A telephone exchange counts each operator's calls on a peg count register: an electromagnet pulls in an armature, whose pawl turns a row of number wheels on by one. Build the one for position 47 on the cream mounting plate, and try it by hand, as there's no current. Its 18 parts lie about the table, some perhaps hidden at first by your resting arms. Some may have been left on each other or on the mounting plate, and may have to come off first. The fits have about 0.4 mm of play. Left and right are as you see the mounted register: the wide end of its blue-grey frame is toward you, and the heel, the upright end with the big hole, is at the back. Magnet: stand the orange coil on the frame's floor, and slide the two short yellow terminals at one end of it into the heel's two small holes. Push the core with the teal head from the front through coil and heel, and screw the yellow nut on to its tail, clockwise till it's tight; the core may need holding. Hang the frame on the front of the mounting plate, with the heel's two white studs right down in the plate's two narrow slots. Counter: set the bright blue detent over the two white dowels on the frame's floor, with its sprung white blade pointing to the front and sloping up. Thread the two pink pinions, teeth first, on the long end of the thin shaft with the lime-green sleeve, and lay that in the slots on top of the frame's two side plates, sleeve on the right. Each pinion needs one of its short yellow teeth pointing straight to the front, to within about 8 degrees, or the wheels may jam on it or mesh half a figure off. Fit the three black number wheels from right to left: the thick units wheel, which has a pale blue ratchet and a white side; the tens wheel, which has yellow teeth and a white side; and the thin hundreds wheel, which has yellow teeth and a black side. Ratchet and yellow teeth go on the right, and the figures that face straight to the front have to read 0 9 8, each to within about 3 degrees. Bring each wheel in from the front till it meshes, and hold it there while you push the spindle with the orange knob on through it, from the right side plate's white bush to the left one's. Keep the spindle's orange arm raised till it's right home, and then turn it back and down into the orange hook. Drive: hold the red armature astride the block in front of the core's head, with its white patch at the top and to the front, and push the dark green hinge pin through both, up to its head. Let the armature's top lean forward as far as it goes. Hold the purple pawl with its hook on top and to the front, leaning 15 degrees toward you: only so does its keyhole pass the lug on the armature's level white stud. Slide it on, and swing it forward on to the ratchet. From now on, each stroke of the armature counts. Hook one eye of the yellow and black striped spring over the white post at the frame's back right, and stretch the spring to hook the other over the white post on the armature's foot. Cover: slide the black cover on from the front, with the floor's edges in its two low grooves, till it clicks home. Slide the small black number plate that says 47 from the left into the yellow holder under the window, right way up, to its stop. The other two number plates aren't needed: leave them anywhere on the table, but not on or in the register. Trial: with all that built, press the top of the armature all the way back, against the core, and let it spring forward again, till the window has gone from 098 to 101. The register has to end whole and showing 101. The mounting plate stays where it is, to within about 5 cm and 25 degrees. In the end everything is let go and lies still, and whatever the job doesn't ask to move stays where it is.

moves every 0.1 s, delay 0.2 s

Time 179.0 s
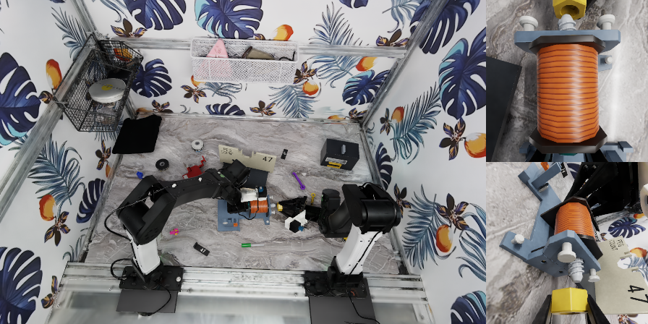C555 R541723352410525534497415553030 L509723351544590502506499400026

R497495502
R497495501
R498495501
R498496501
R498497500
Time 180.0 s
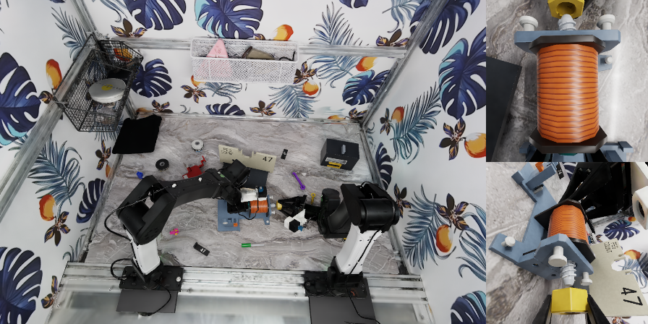C555 R540721353409523535498414550030 L509723351544590502506499400026

hold
R499499500501500501490
R499500500
R499500500502500501490
R499499500
R499498500503500501490
R499499500
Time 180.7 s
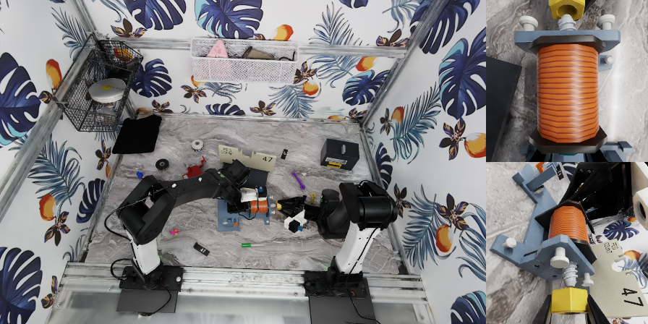C555 R539721353409522535498413550030 L509723351544590502506499400026

R499500500
R497500500
R496501500
R496502499
R496502501
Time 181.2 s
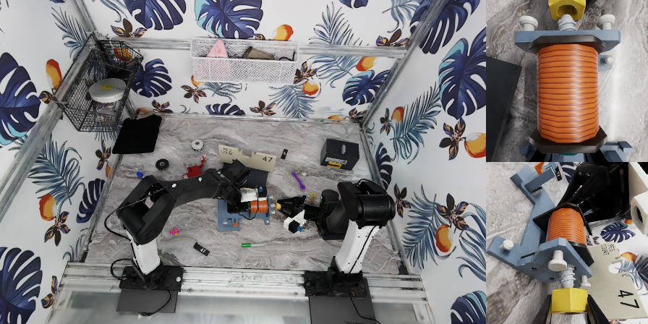C555 R538721353408520534499412548030 L509723351544590502506499400026

R496502502
R496502502
R495502501
R495502501
R493502501
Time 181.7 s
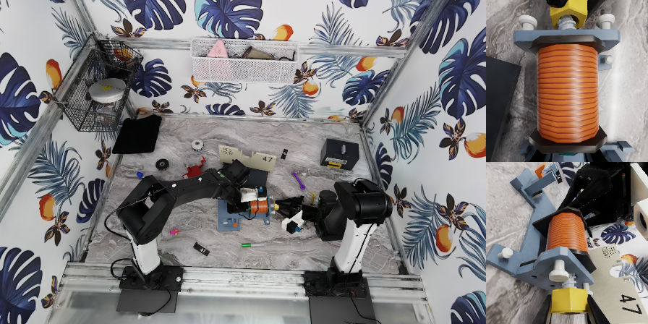C555 R537721352408520534499412548030 L509723351544590501506499400026

R492501500
R493501499
R496500499
hold
hold
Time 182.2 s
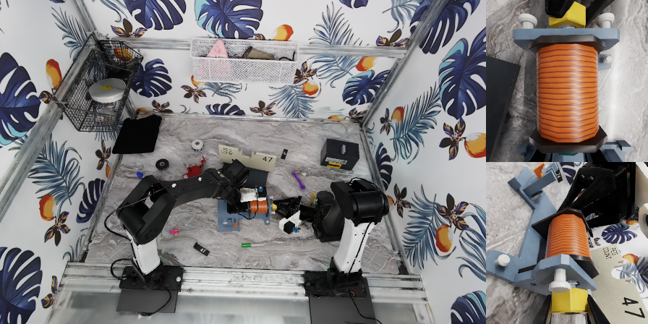C555 R535721352409521535499413548030 L509723351544590501506498400026

hold
hold
R499502499496499499490
R499503498491499499490
R499505497487499499490
R499506496484499498490
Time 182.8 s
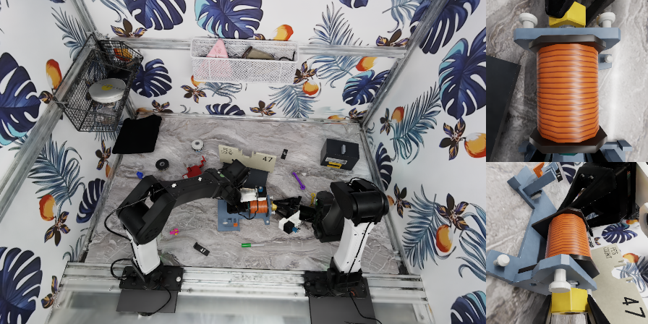C555 R535721353409521535499413550030 L509723351543590501506498400026

R499506495480499498490
R499506495476499498490
R499506494472499498490
R499505494470499497490
R500505493469499497490
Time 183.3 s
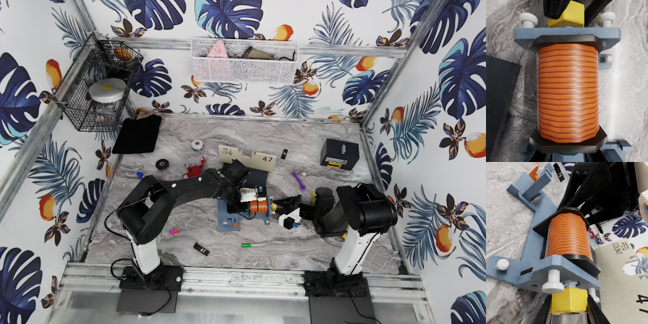C555 R535722353409528531498423564030 L509723351543590501506498400026

R500505491468499497490
R500504491467499498490
R500504490467499498490
R500503490466499498490
R501503489466500497490 L502500498
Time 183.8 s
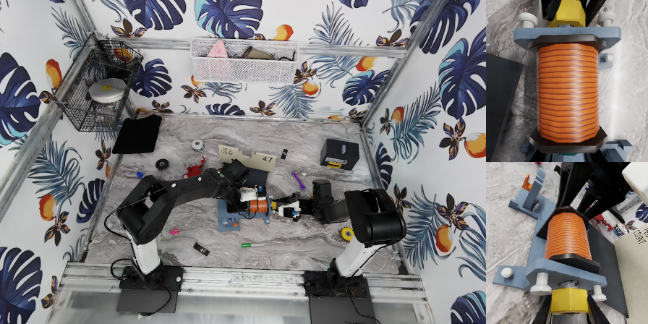C555 R535722353410538520496447585030 L508723352543590502507499400026

R501502489466500497490 L502500498
R501502489467500497490 L502500498
R501501489467499498490 L502500498
R501501488467500498490 L502500498
R501500488467500498490 L502500498
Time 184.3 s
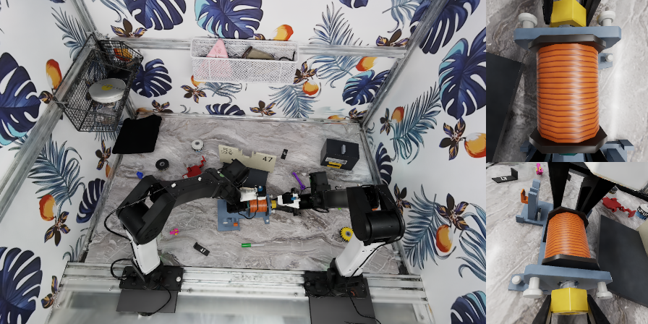C555 R535722353411545506496478597030 L508723352543590502507499400026

R501500488467500498490 L502500498
R501499488467500498490 L502500498
R501499488467500498490 L502500498
R501498488467500497490 L501500498
R501498488467500497490 L501500498
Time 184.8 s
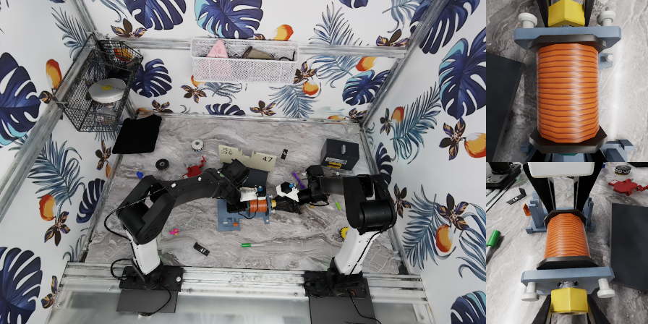C555 R535722353411545491496512599030 L508723352543590502507499400026

R501497488467500497490 L501500498
R501497488467500498490 L501500498
R501497488467500498490 L501500498
R501496489467500498490 L501500498
R501496489467499497490
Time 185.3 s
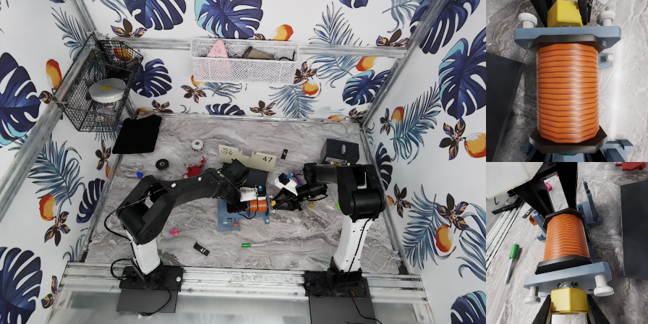C555 R534721353412541476497544590030 L508723352543590502507499400026

R501496489468499497490
R501497491470499498490
R501498492472499498490
R501498492479499499490
R501498492487498499490
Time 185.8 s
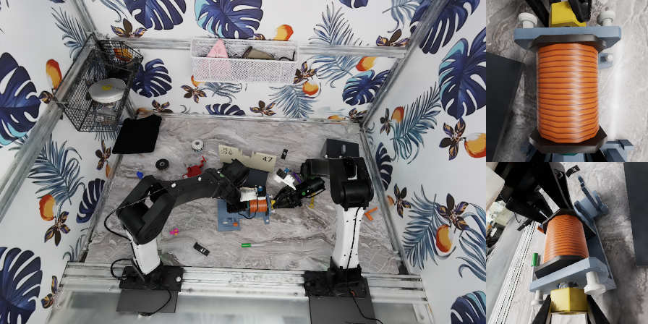C555 R534721353412532464498572569030 L508723352543590502507499400026

R501498492493498500490
R501499492494498500490
R501498492494498500490
R501498493494498499490
R501499493494498499490
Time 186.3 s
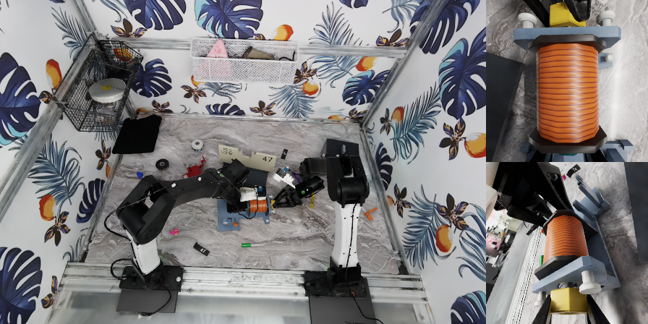C555 R534721353412530462499577564030 L508723352543590502507499400026

R501498493494498499490
R501498493495498500490
R501499493496498500490
R501499494497499499490
R501499495497499499490
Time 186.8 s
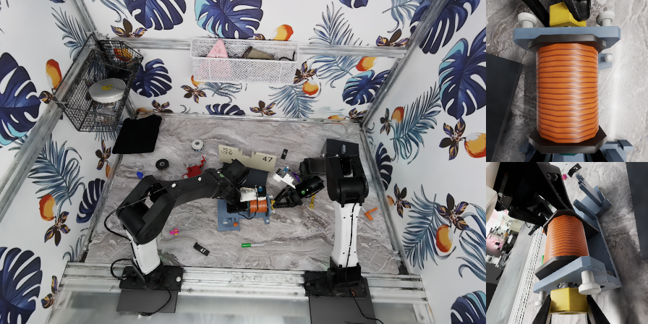C555 R534721352412529461498578562030 L508723351543590502506499400026

R501499495
R501499496
R500499497
R500499497 L499499502
R500499498 L499499502
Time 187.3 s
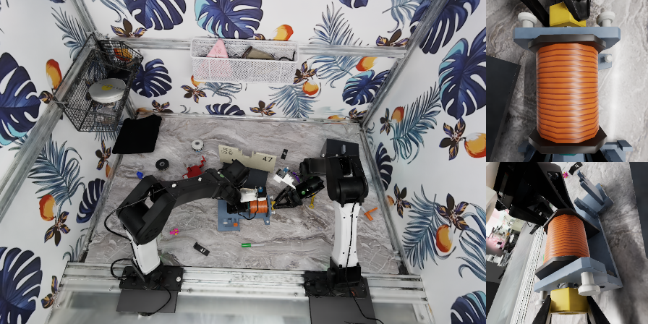C555 R535721352413529460498579561030 L509723351544590501506498400026

R500499498 L499499502
R500499498 L499499502
L499499503
L499499503
L499499503
L499499503
R500499499500500500514 L499499503
R500499498500499500507 L499499503
R507499501502499501500 L499500502
R514499504504500501500 L496501501
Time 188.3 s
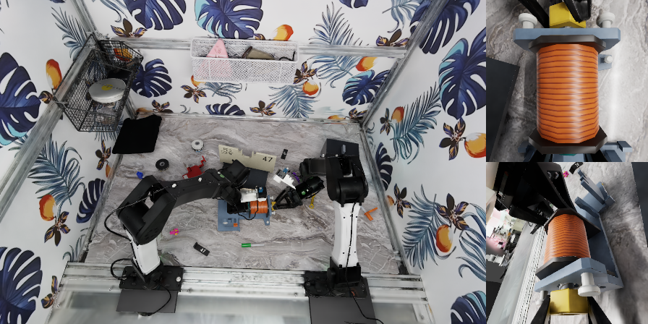C555 R534721351413528459498580560039 L510723351545589501505499400026

R517500507505501501500 L496501502
R515502508512501501500 L496501502
R512503509520502501500 L497501501
R508502510526502501500 L497501501
R507498515533502502500 L497501501
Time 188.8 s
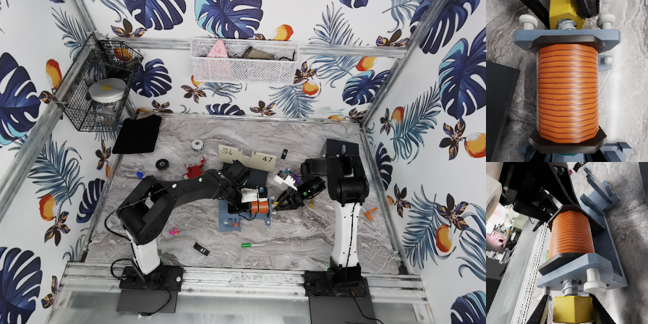C555 R536722349413528459496578563036 L510723351545589501505499400026

R506496519536502502500 L497500501
R506495521536502502500 L497500501
R505494520535502503500 L497500501
R505493521535502503500 L497500501
R504494521536502503500 L497500501
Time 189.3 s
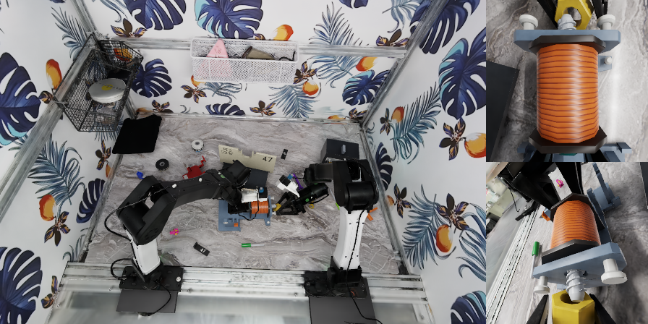C555 R537723348413538469495555583036 L510723351545589501505499400026

R504494524537503503500 L498500501
R504494526538503503500
R504493527538503503500
R503492528538503503500
R503491528538503504500
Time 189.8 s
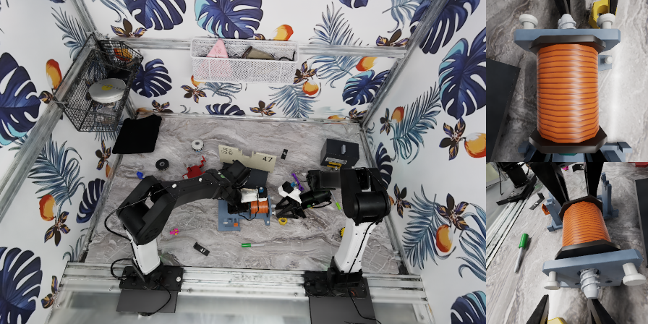C555 R537723346412544482494527596036 L509723351544590501505499400026

R503490529539503504500
R503488530539503504500
R503486530539502504500
R503485531540502504500
R503483530540503504500
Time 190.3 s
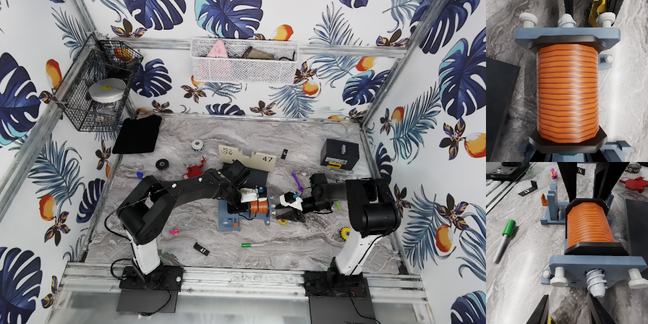C555 R537724346411546496493495600036 L509723351544590501506499400026

R503482530541503504500
R503480531541503504500
R502480532541503504500
R503479531542503504500
R503478530542503504500
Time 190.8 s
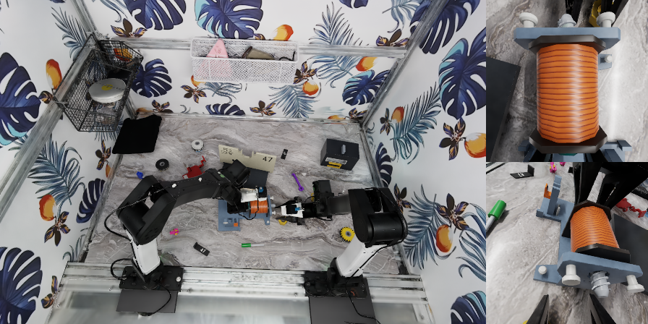C555 R538725346410543511494464593036 L509723351544590501506499400026

R503479530542503504500
R504480530541504503500
R505481529541504502500
R505482529541505502500
R506485527539506501500
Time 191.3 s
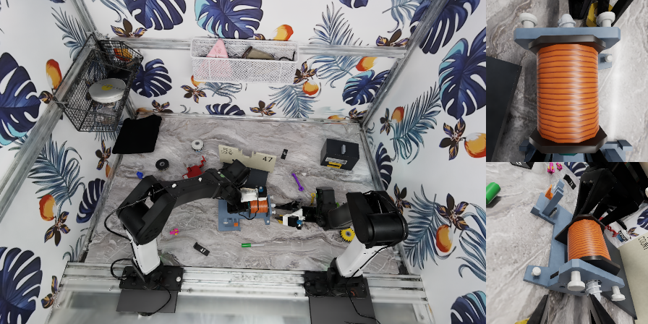C555 R537723346408531522495434575036 L509723351543590502506499400026

R507488523536506501500
R507490522527507500500
R508493521517507499500
R508493521511508498500
R508494520508508498500
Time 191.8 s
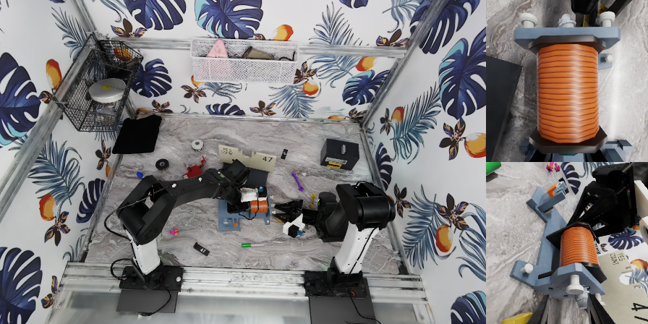C555 R536722347406521528496414552036 L509723351543590502506499400026

R508494518507507499500
R507494518507507499500
R507494517506507499500
R507494517506506499500
R505493514505505500500
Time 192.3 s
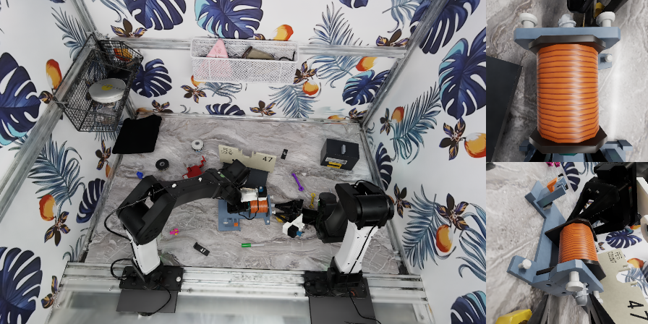C555 R537722349408522531496413550036 L509723351543590502506499400026

R504492511505503501500
R502492508504501501500
R500494505503500501500
R499496502
R499497500
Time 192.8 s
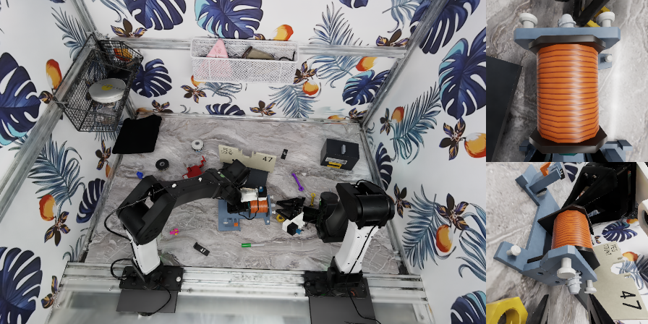C555 R538721352409522536498412547036 L509723351543590502506499400026

R499498499
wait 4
R498499499
R496498499500498501500
R493498500
R491498500
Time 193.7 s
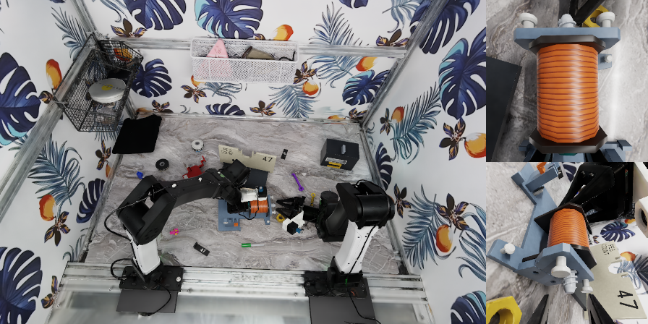C555 R538721352409521537498412547036 L509723351544590502506499400026

R489499498
R490501498
R493503500
R496505500
R498506500
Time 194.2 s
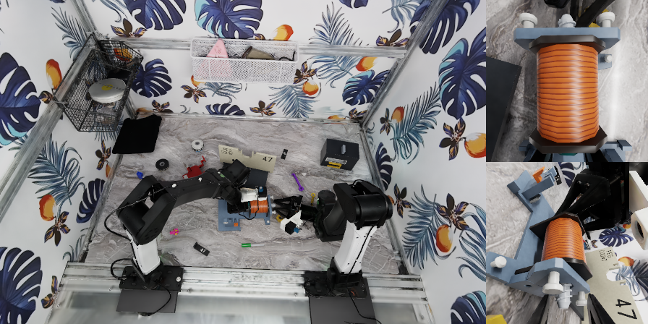C555 R535719352408519534498411545036 L509723351544590501506499400026

R499505500499502499492
R499506499498501499492
R499506499498501499484
R499506499498501499484
R499504499499501499485
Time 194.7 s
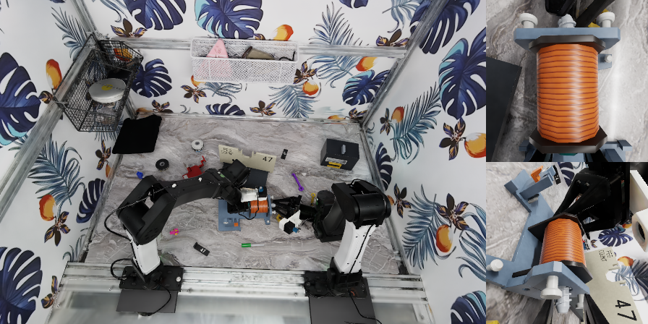C555 R535720352408520535498411546023 L509723351544590502506499400026

R500501500501500499489
R500501500501500499493
R500501500501500499493
R500501500500500499493
hold
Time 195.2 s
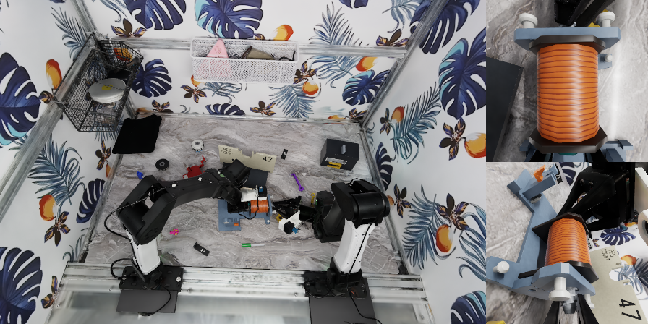C555 R535720352409520535498412547016 L509723351544590502506499400026

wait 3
R499501498500499500524
R499502497500499500524
R507503496498498500516
R515504496497498500500
R520500496494499501500
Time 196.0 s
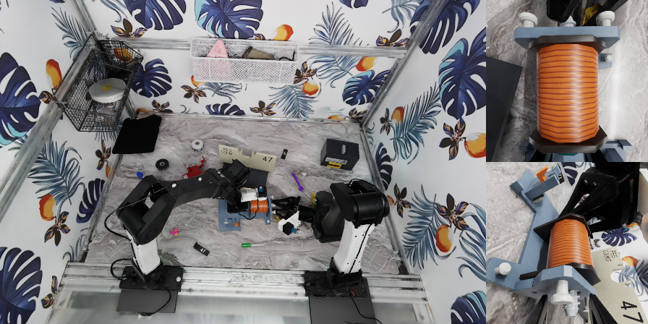C555 R534721352409522534496412547039 L509723351544590502506499400026

R522492497492500502500
R514479496487501504500
R507471496482502504500
R502474496479503505500
R501483496475504506500
